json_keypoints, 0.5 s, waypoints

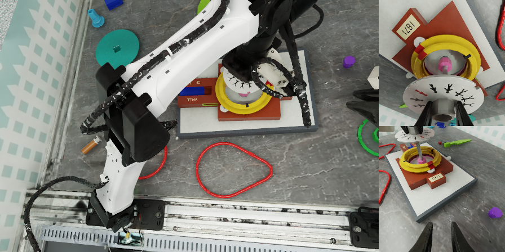R 254 -213 112, 46 75 -48, 85 -52 0, 24. L 311 11 152, 11 13 -99, -79 62 -1, 25. Camera -1 3 712, 31 21 -93, 7 -98 -20
{"right": {"points": [198.5, -303.6, 168.8, 235.1, -202.1, 111.8, 272.1, -224.9, 111.6]}, "left": {"points": [297.5, -4.1, 269.8, 293.1, 25.0, 151.3, 328.9, -2.9, 151.8]}}

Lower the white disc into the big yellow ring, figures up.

{"right": {"points": [199.2, -303.4, 169.7, 235.0, -201.7, 112.6, 272.3, -224.5, 112.2]}, "left": {"points": [297.2, -2.1, 235.5, 302.8, 21.2, 117.6, 318.6, 8.9, 117.6]}}
